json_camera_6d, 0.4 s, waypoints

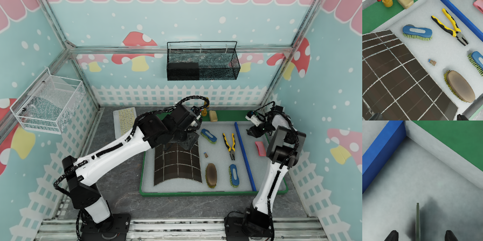R 429 67 1051, -30 26 92, 80 -46 39, 43. L 31 62 701, 40 12 91, 76 51 -40, 64. Camera 878, 2 -64 -77
{"right": {"position": [0.429, 0.067, 1.051], "rotation": [-0.523, -0.849, 0.074, 0.798, -0.457, 0.394], "gripper": 0.043}, "left": {"position": [0.031, 0.062, 0.701], "rotation": [0.509, -0.853, -0.110, 0.763, 0.507, -0.401], "gripper": 0.064}}

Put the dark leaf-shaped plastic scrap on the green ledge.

{"right": {"position": [0.425, 0.072, 1.059], "rotation": [-0.527, -0.847, 0.069, 0.793, -0.461, 0.398], "gripper": 0.042}, "left": {"position": [0.031, 0.062, 0.701], "rotation": [0.510, -0.853, -0.109, 0.763, 0.508, -0.401], "gripper": 0.064}}
